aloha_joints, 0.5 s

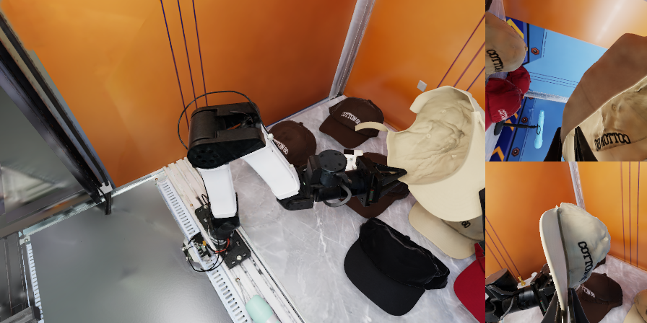R joints 27 76 53 27 -36 17, 319 -26 346, 44 90 4, 87 -42 -25, 4. L joints -29 86 26 66 -4 -106, 364 109 222, 90 -43 10, 3 29 96, 13. Camera -129 0 700, 35 54 -77, 83 -55 0
[-0.514, 1.500, 0.452, 1.152, -0.070, -1.841, 0.14, 0.472, 1.330, 0.932, 0.465, -0.633, 0.302, 0.04]

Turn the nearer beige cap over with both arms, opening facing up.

[-0.410, 1.005, 0.433, 0.311, 0.096, -1.766, 0.00, 0.639, 1.294, 0.718, 0.680, -0.396, 0.626, 0.00]
